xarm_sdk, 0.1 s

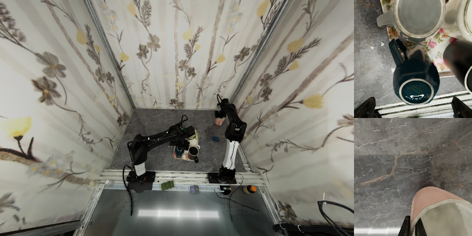R 539 -375 106, 36 0 -93, -1 -100 0, 7. L 187 21 142, 7 -1 -100, -26 -97 -1, 91. Camera -148 49 877, 65 0 -76, 1 -100 2
right.set_servo_cartesian([538.8, -374.6, 106.3, 180.0, -20.8, -0.6])
right.set_gripper_position(68)
left.set_servo_cartesian([186.9, 21.3, 142.2, -179.4, -4.0, -15.2])
left.set_gripper_position(835)

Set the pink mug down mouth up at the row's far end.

right.set_servo_cartesian([535.5, -373.5, 102.3, 180.0, -20.2, -0.6])
right.set_gripper_position(368)
left.set_servo_cartesian([191.0, 9.6, 131.6, -181.6, -5.9, -14.5])
left.set_gripper_position(846)
